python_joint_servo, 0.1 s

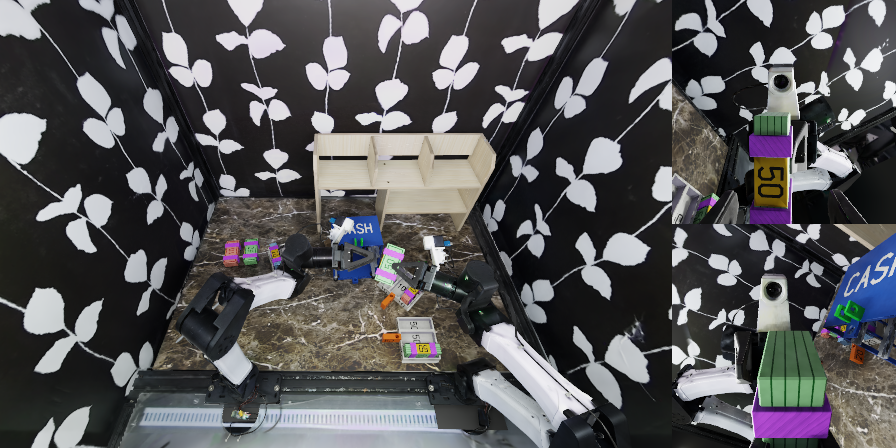R joints 17 50 26 22 -50 61, 234 -104 267, 41 91 -1, 42 -20 -89, 26. L joints -33 94 46 63 61 -76, 258 -31 276, -6 -99 13, -44 15 88, 56. Camera -134 55 883, 64 0 -77, 1 -100 1
right.servo_j([0.290, 0.865, 0.453, 0.382, -0.876, 1.063])
right.gripper.move(0.026)
left.servo_j([-0.575, 1.638, 0.804, 1.101, 1.058, -1.330])
left.gripper.move(0.056)

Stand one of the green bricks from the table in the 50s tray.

right.servo_j([0.309, 0.845, 0.471, 0.449, -0.839, 1.075])
right.gripper.move(0.010)
left.servo_j([-0.579, 1.633, 0.811, 1.152, 1.065, -1.330])
